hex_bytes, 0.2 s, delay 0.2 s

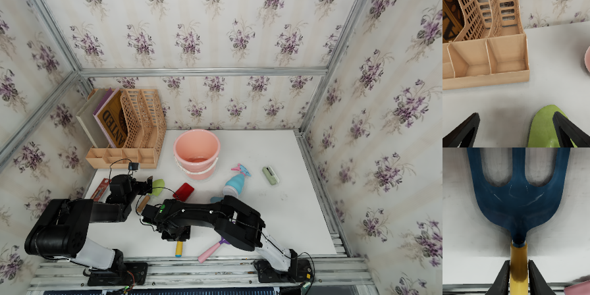R -160 851 249, 1 100 -1, 100 -1 1, 21. L -366 798 497, 0 46 89, 99 9 -5, 89. Camera 875, 0 76 65, 100 -1 0

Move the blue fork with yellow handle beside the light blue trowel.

8037F87D1805801801FFF800800800800800800000
